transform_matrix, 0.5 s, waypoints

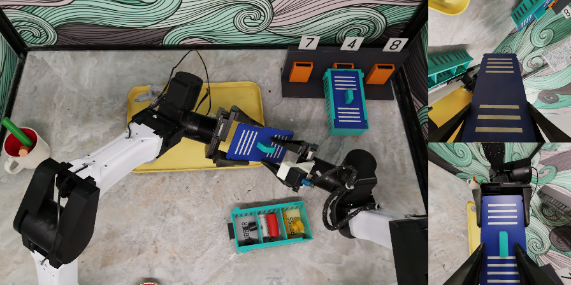R 328 -126 166, 47 88 -7, 69 -33 64, 49. L 338 -81 188, -20 -94 -26, 69 -32 64, 84. Camera 3 2 901, 43 -1 -90, 0 -100 0
right matrix: -0.541 0.694 0.475 0.328 0.351 -0.327 0.878 -0.126 0.764 0.641 -0.066 0.166; gripper: 0.049
left matrix: 0.692 0.694 -0.198 0.338 0.054 -0.323 -0.945 -0.081 -0.720 0.643 -0.261 0.188; gripper: 0.084

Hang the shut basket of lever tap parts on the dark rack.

right matrix: -0.549 0.679 0.488 0.336 0.355 -0.340 0.871 -0.122 0.757 0.651 -0.054 0.173; gripper: 0.050
left matrix: 0.693 0.691 -0.207 0.337 0.048 -0.331 -0.943 -0.082 -0.720 0.643 -0.262 0.188; gripper: 0.043
